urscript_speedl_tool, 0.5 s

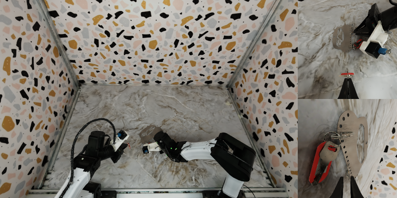R 72 851 416, -28 67 69, -27 -74 61, 12. L -99 763 328, 63 58 51, 64 -2 -77, 2. Camera 875, 2 77 64, 100 -2 0

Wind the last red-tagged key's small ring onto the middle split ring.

speedl(in_tool([0.000, -0.001, 0.006, 0.00, 0.00, 0.00]), a=5) # right
rq_move(225) # right
speedl(in_tool([0.000, 0.000, 0.000, 0.00, 0.00, 0.00]), a=5) # left
rq_move(255) # left
